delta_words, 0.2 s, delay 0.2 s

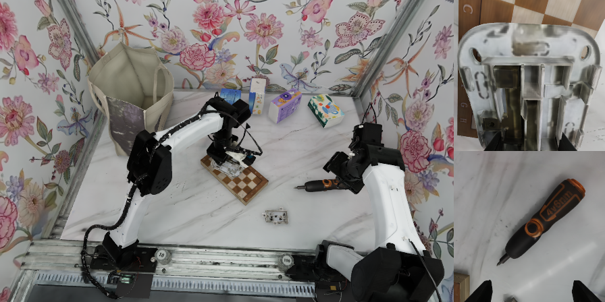R 347 700 375, 8 94 34, 74 17 -64, 68. L -12 768 480, -1 100 0, -50 -1 -87, 43. Camera 859, 0 83 55, 100 0 0

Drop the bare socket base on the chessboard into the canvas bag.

R right 0 tipaway 0 open 1 L left 29 up 47 away 18 tipaway 13 ccw 14 tipleft 3 close 43
